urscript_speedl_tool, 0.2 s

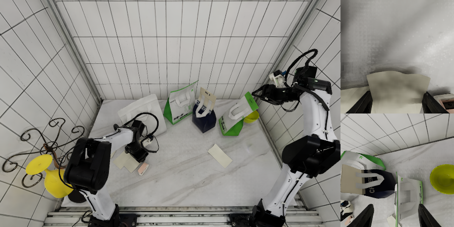R 440 513 546, -42 67 61, 87 49 6, 63. L -173 788 352, 2 100 1, 77 -1 -64, 64. Camera 803, 0 77 64, 100 0 0

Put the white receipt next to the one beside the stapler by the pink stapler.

speedl(in_tool([0.000, 0.000, 0.000, 0.00, 0.00, 0.00]), a=5) # right
rq_move(86) # right
speedl(in_tool([-0.006, 0.003, 0.002, -0.01, 0.00, -0.01]), a=5) # left
rq_move(93) # left
